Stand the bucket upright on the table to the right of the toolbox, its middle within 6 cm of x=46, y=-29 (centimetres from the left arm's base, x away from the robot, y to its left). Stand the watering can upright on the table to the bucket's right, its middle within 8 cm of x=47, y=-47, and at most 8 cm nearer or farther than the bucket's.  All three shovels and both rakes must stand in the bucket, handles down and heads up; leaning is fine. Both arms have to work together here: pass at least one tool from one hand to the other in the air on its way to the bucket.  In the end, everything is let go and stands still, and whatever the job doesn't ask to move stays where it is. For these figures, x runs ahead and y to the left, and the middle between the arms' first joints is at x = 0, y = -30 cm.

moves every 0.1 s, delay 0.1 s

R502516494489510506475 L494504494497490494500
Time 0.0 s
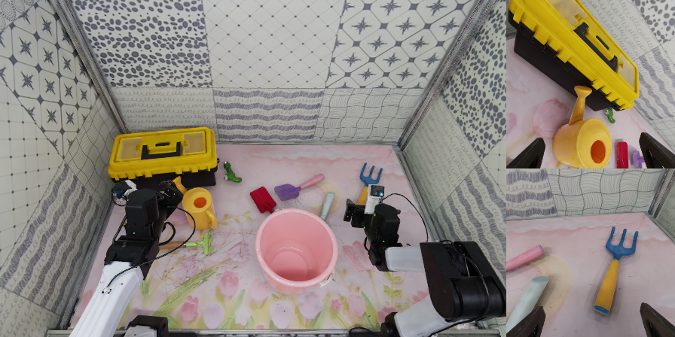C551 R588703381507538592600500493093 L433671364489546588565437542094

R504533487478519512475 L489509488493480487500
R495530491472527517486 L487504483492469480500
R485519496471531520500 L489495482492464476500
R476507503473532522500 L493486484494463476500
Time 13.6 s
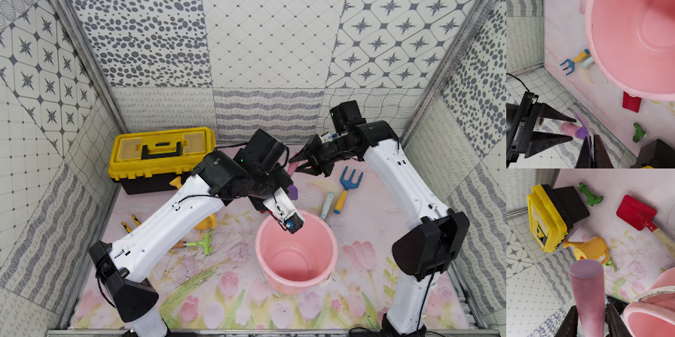C551 R525656380427566518554572456060 L518649353552577537430563466005

R500499499501500500508 L498497499
L496494497
L496494496
L496494497
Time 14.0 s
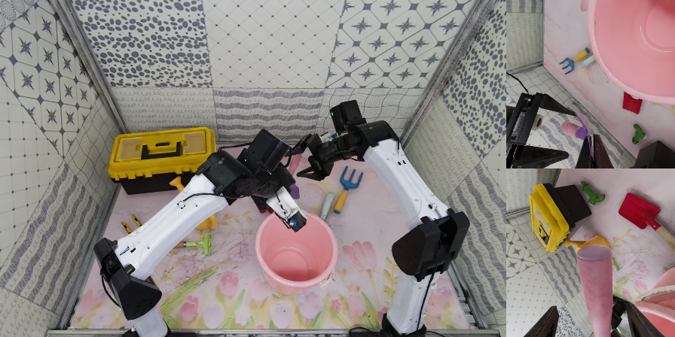C551 R524656381426565518553573456067 L518649354551577537431563465005

R501500498 L496495497
R507498491498498499500 L496495497
R513495484496497498500 L497495497
R523485481496497498500 L497496497
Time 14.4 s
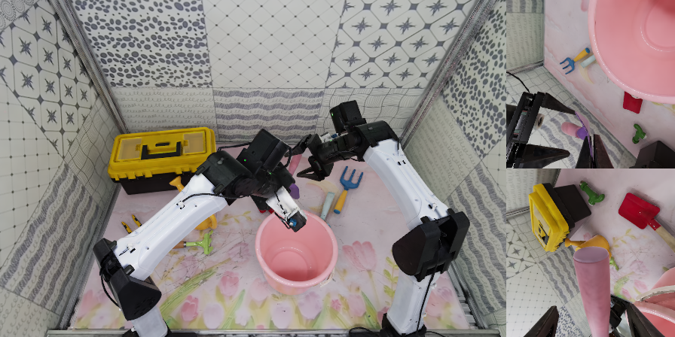C551 R525657379427566516554571456067 L518648354552577538431563466005

R531474482497497499500 L498498498
R531472490502498499500 L489500479486496500497
R526479494504498498500 L479501460472491499497
R513506495504491491500 L473484446461485493497
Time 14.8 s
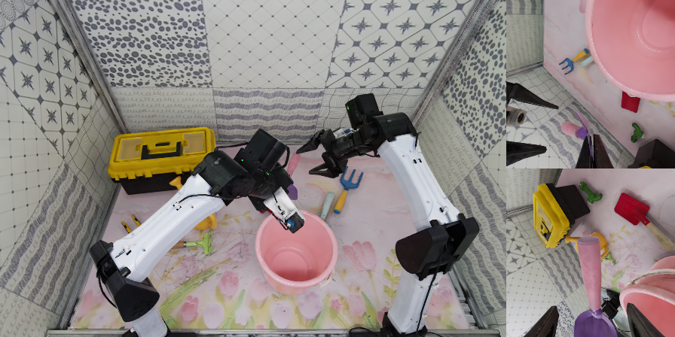C551 R534649378427566519555572457067 L516648350550580533431560460005

R505522495507485485500 L471469439456481488497
R498544499509477476500 L483460450458480482497
R494566501508471469500 L493461462460480479497
R490576506508468466500 L501476469457480482497
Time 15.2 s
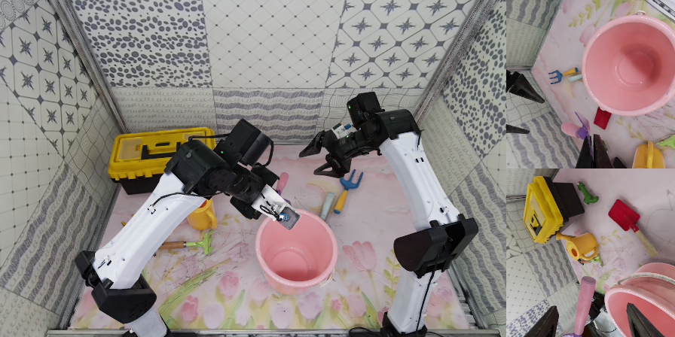C551 R532654376435575513571566477067 L510635336560578516450553431005

R491576508509468465500 L505488471454482485497
R492571507510468466500 L507492473453483486497
R493566505510468466500 L509491476454483486497
R493564502508467468500 L509489478455483485497
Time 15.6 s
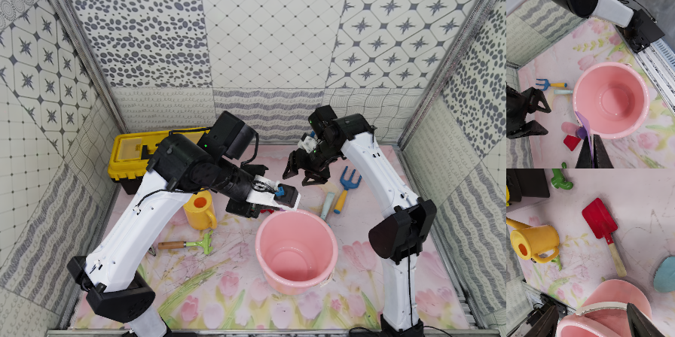C551 R525675377458591503590542509067 L510631329570571499471528408005

R494563500507466468500 L509487479456483484497
R496559495503467471500 L507487481461485485497
R497554491501469473500 L506487484466486486497
R499541490498478480500 L504493488476491491497
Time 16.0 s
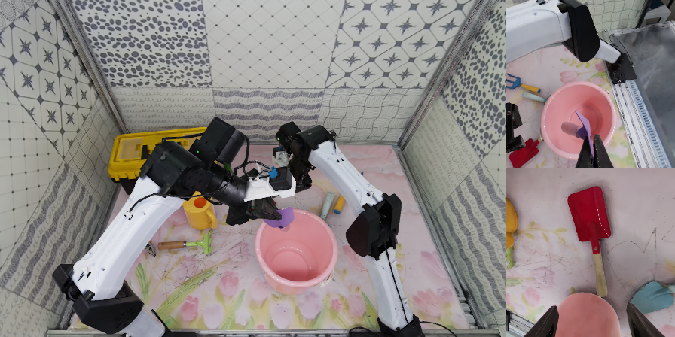C551 R519691376481598500589517541067 L510629323579560488489495401005

R500531489496486486500 L502500493485495495497
R505519493496493491500 L503501498491498497497
R508513496496497493500 L504503501494499498497
R508511497497498494500 L505501502495499498497
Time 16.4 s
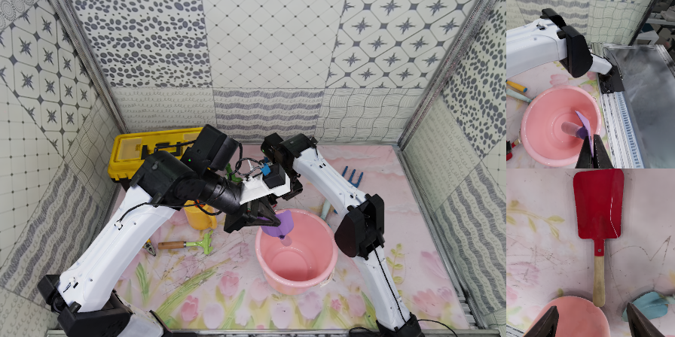C551 R517696374488599498585511551067 L509629320581556486493485401005

R508511497496499494500 L504501502496500498497
R508512497496499494500 L504500501496500498497
R508512497496499494500 L504500501496500498497
R507512496496499495500 L503501501497500498497
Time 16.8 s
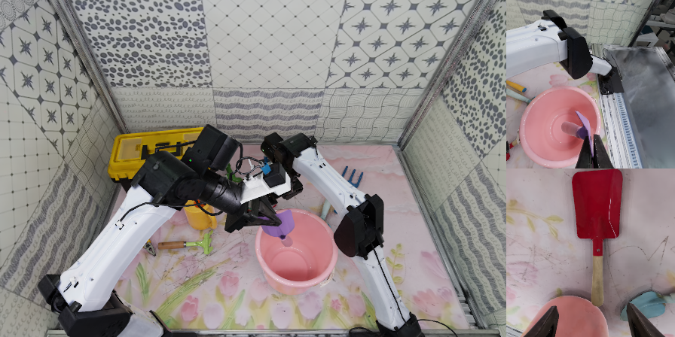C551 R517697374490599497585510551067 L510629320582555485494484402005

R506508497497500496500 L502501501
R503503499
hold
hold
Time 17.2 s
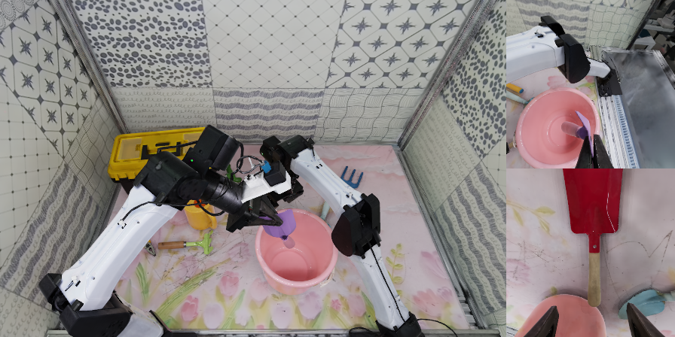C551 R518699374493600494585509552067 L511629321583554484493482402005

hold
hold
R494509508504499503500
R488518517508499506500
R488533515507498505500
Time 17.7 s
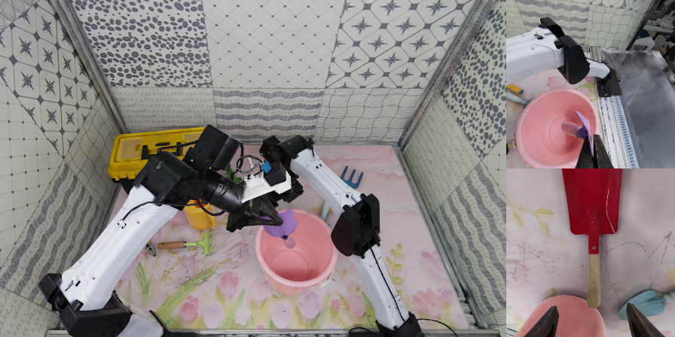C551 R518703374494600494585508552067 L511629321583554484493482402005

R489535513508498506500
R491528508507499505500
R493520504505499504500
R494506502505499504500
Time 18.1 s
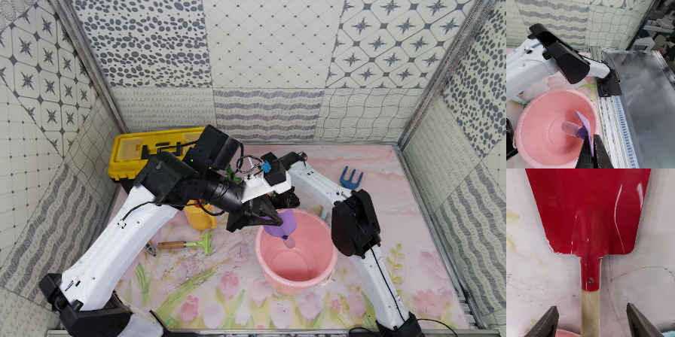C551 R519719373496600491585508552067 L511629321583554484493482402005

R497501499503499502500
R498496497502499502500
R496490500503499503500
R496490500503499503500
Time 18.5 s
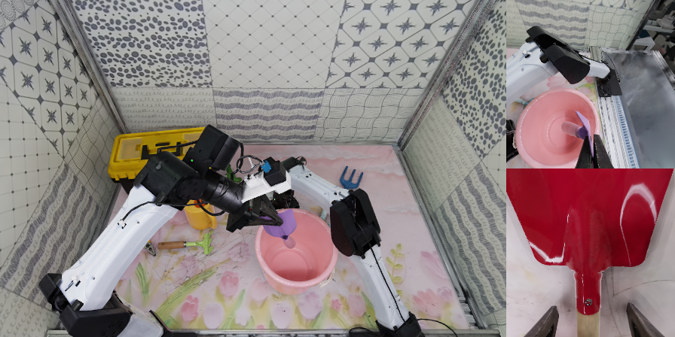C551 R519722373496600491585508552067 L511629321583554484493482402005

R496490500503499503500
R496490500503499503500
R496490500503499503500
R496490500503499502500
R496491501502500502500
R497493501
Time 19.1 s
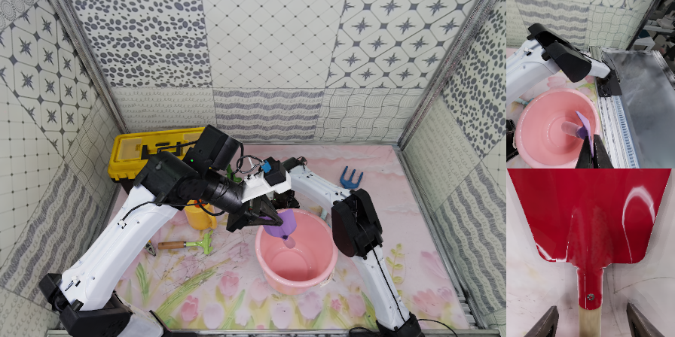C551 R518720373494600494584508553067 L511629321583554484493482402005

R499497500
hold
hold
R500500500500500500460 L506509506501498503497
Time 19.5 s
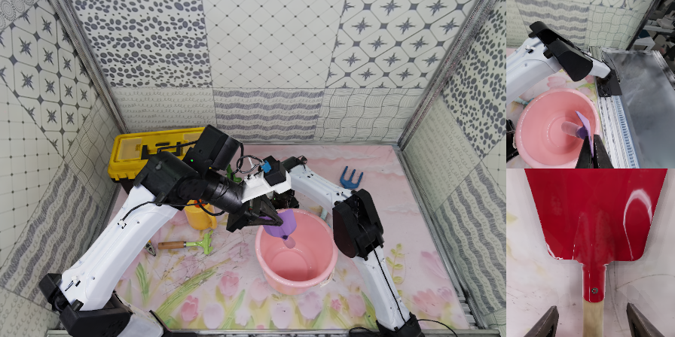C551 R518720373494600494584508553067 L511629321583554484493482402005

R500499500500500500460 L512517512502496505497
R500500500500500500460 L521535514501496508497
R500500500500500500471 L529549514500496511497
R500499500500500500480 L535559512498497513497
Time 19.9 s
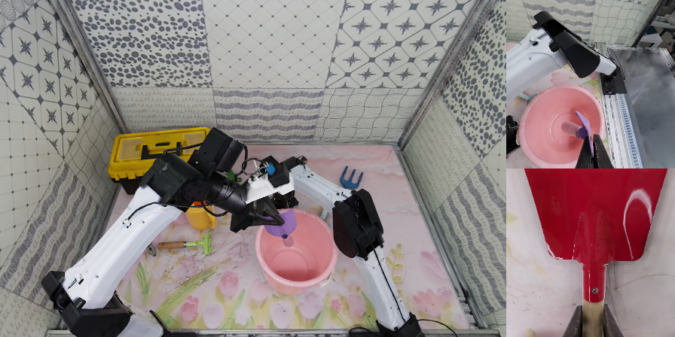C551 R518720373494600494584508553018 L513637322579559487497482402005

R500500500500500500482 L537561513498497513497
R508491496497499498482 L534558511499497511497
R516482491493498496482 L531554509501497509497
R520467497494499496490 L525546503504497506497
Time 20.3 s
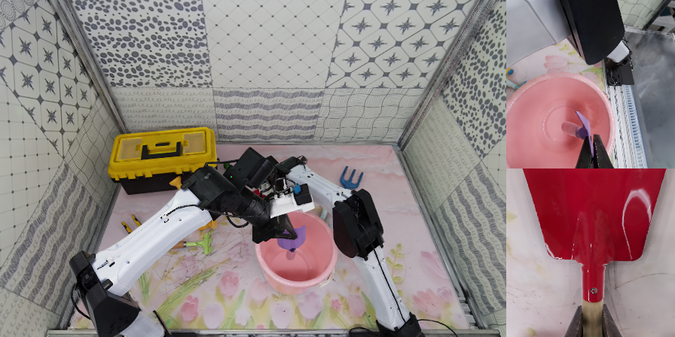C551 R519718372495600492584508554018 L522655323571569485501478403005

R521457506496499498490 L521541499506497504497
R515464515500501500490 L518539495507498504497
R510478518502501501490 L515535492507498503497
R506499508 L512529491507499501497
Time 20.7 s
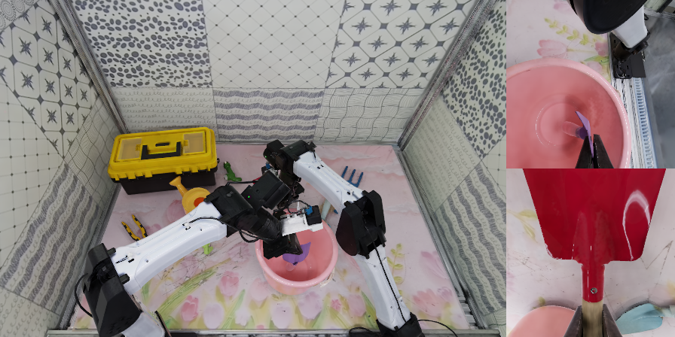C551 R521702378491600498584509553018 L526670320565575486502480402005

R505512501496500497490 L509526490506500500497
R504519498494499497490 L505520492503500500497
R504519499495499497490 L502517493501500501497
R503516500496499498490 L502509497
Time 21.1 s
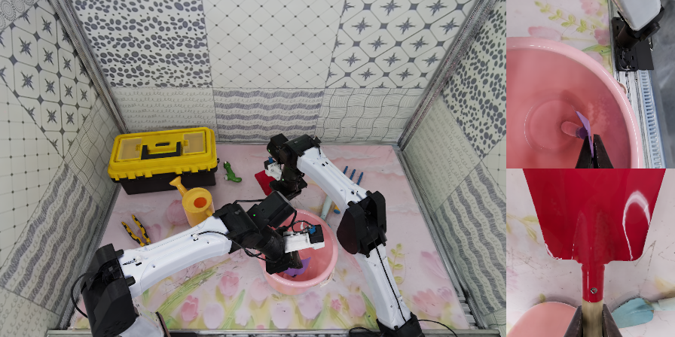C551 R522701378492600497584509553018 L526679317563577487502481402005

R502515501497500498490 L503503498
R502513500497500498490 L503503498
R501509500 L503503498
R501503501 L503503498
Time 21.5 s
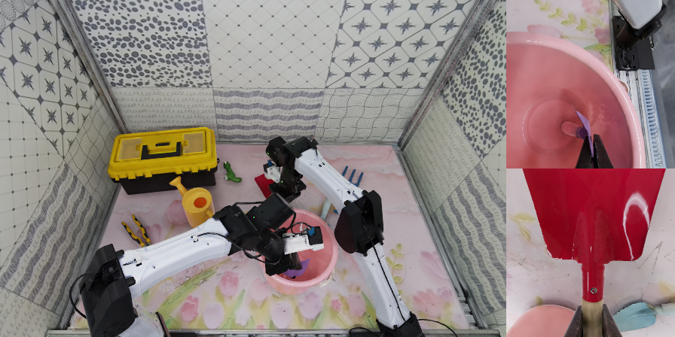C551 R522705378494600494584509553018 L526679317563576487502481402005

R500498501 L503503498
R500497500 L502503498
L501502499
L500502499
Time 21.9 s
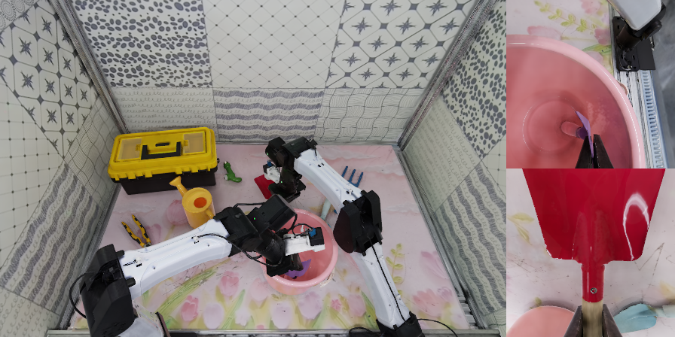C551 R522705378493600494584509554018 L527679316563576488502482402005

L500502500
L500502500
L500502500500500500523
L500502500500500500523
L500502500500500501517
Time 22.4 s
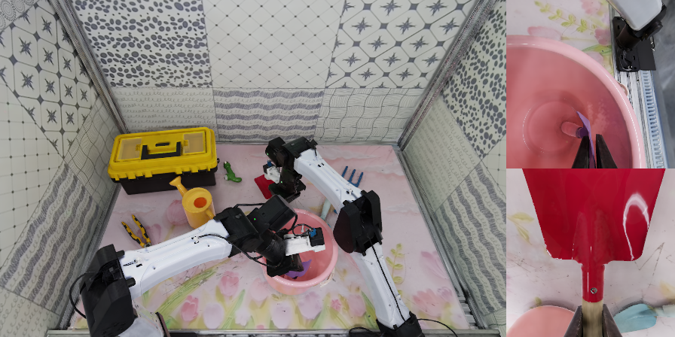C551 R522705378493600494584509554018 L527680316563576488502482402025

hold
hold
hold
L491494497498501503500
L482490494496501506500
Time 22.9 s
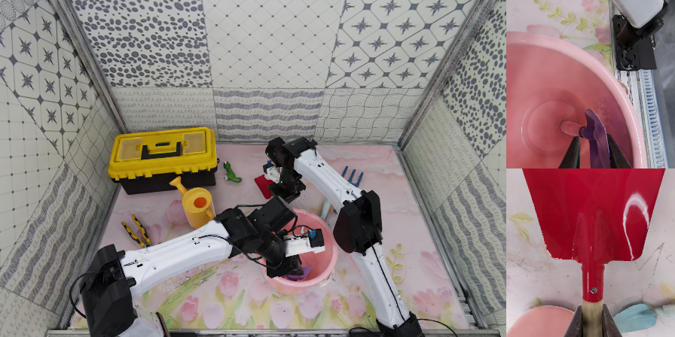C551 R522705378493600494584509554018 L526680316563577487502482402026

L475477500496496507500
L471466506497492507500
L469466519498480508530
L467472529499470510530
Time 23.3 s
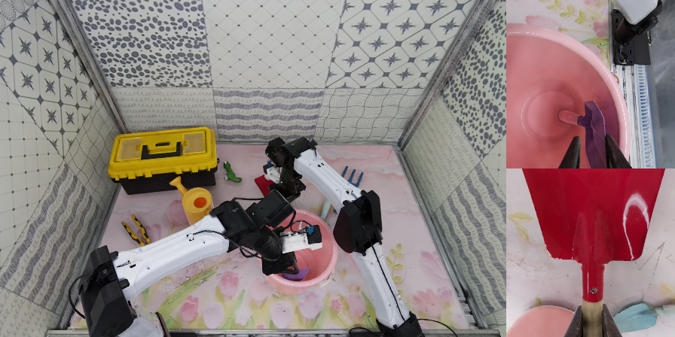C551 R522705378494600494584509554018 L521673317559580489509480402040

L463486531498462513516
L462495533497458515500
L460498532497457516500
L460496532498457516500
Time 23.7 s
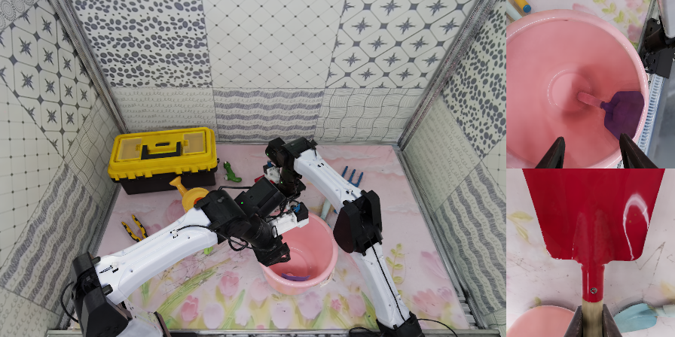C551 R522705378494600494584509554018 L513670326549587507545482412055

L461495531498458515500
L461498531497459516500
L466501529496463515500
L471503526496468514500
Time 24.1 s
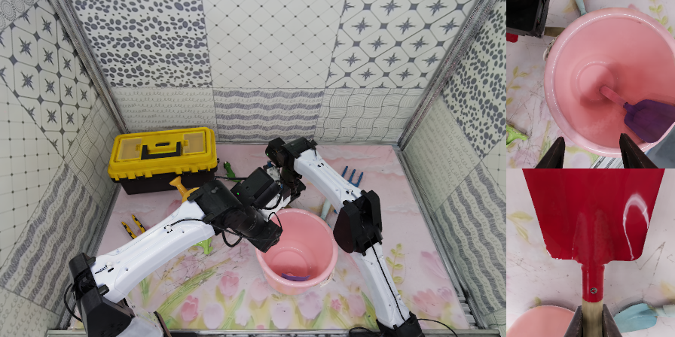C551 R522705378494600494584509554018 L505666334533592522575488435055

L481502519498478509500
L488500514499487506500
L491500509499493504500
L493501507499495503500
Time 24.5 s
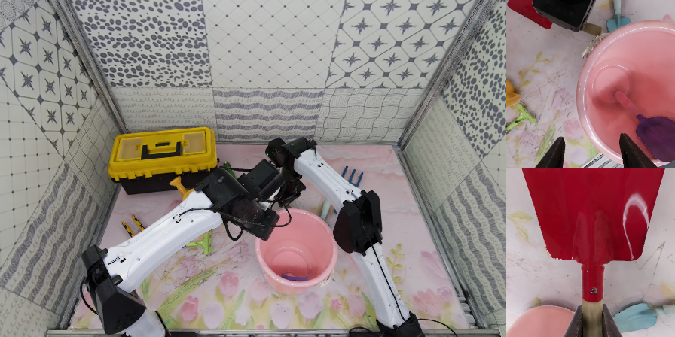C551 R522705378494600494584509554018 L502666339525594525585492448055

L493502504499496503500
L493503503499497503500
L493502504500498503500
L494502504500498503500
